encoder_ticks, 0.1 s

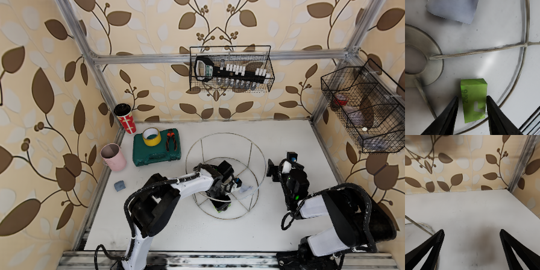R joints 3 86 13 60 11 4, 359 -314 116, 96 -13 -23, -14 -99 -4, 93. L joints -51 121 83 -46 11 13, 239 -35 19, -8 -22 -97, -89 -41 17, 44. Camera -107 42 879, 66 -3 -75, -9 -100 -4
2084,3030,2192,2734,2173,2096,93,1470,3420,2991,1526,2174,2197,44

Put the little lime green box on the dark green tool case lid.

2084,3030,2192,2734,2173,2096,93,1468,3419,2982,1531,2169,2191,35
